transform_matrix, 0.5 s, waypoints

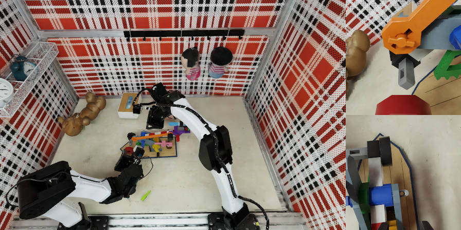R 391 48 180, 8 56 -83, 100 -7 5, 29. L 280 143 110, 96 17 -22, 0 -79 -61, 40. Camera -133 -64 879, 64 0 -77, -1 -100 -1
right matrix: 0.028 0.996 0.082 0.391 0.828 -0.069 0.556 0.048 0.559 0.053 -0.827 0.180; gripper: 0.029
left matrix: 0.282 0.004 0.960 0.280 -0.583 -0.794 0.175 0.143 0.762 -0.608 -0.221 0.110; gripper: 0.040

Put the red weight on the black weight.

right matrix: 0.033 0.996 0.085 0.391 0.830 -0.075 0.553 0.048 0.557 0.052 -0.829 0.179
left matrix: 0.259 0.023 0.965 0.296 -0.562 -0.809 0.170 0.139 0.785 -0.587 -0.197 0.110; gripper: 0.000
